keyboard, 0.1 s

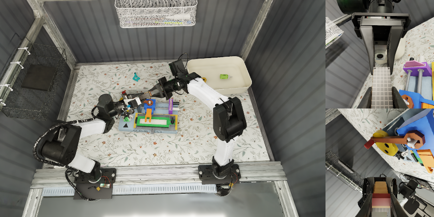R -75 755 529, -86 51 2, 38 66 -65, 26. L -120 762 512, 86 5 50, 36 65 -67, 25. Camera 959, -2 86 50, 100 3 0

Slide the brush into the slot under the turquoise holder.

R> f1 x26 L> d1 s1 x25
